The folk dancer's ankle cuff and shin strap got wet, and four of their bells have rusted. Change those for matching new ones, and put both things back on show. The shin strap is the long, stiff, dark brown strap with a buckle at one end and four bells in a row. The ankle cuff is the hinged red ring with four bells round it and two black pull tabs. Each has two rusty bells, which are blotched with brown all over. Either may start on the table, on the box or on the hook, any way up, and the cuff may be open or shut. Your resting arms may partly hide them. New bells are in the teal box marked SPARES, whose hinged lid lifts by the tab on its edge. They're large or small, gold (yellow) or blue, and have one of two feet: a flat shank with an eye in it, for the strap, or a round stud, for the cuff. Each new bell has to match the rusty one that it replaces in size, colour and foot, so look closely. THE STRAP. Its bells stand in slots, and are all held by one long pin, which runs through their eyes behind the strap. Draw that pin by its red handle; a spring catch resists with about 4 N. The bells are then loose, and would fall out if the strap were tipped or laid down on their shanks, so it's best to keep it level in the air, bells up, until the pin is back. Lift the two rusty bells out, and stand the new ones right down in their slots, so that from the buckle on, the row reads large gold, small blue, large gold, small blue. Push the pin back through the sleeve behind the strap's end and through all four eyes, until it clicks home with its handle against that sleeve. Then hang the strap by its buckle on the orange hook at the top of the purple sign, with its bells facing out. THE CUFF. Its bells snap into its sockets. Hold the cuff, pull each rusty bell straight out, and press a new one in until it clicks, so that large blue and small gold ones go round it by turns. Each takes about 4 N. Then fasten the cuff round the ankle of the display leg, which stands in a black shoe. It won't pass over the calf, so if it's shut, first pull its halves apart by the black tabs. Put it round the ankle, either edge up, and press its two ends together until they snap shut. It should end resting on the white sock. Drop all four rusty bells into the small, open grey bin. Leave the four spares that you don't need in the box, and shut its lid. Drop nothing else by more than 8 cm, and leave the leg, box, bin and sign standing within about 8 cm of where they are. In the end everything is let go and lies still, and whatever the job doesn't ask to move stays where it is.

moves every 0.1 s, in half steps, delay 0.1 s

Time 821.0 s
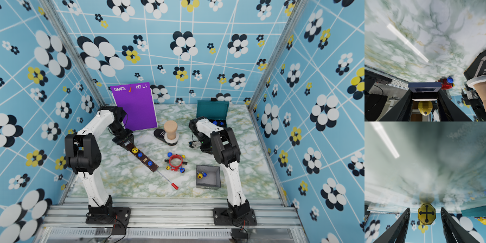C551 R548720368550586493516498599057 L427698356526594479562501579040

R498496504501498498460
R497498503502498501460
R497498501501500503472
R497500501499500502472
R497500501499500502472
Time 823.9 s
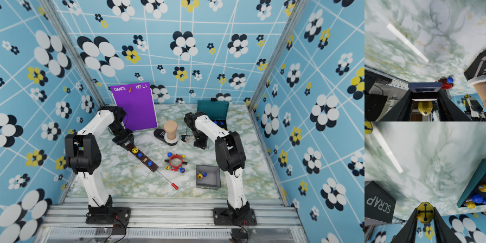C551 R532705364528596501523492597029 L427698356526594479562501579040

R422484484515516537490
R417480486517518540490
R427482488515518535490
R420478489518518538490
R415476490519518541490
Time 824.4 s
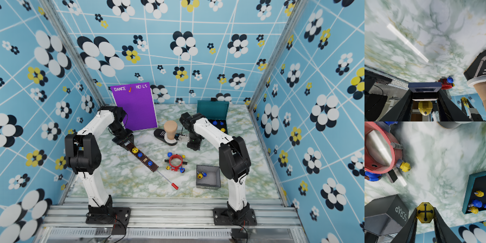C551 R519700360509599509531489594029 L427698356526594479562501579040

R425482492515516535490
R418476493517516540490
R414474493519518543490
R424478494516516538490
R418470493517516540490
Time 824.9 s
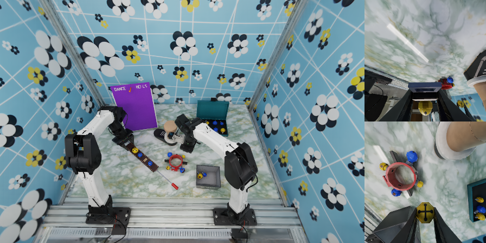C551 R506695355490598518540488591029 L427698356526594479562501579040

R411468494519516543490
R425476496516514538490
R418470497517514540490
R412466501520516544490
R419468502517516540490
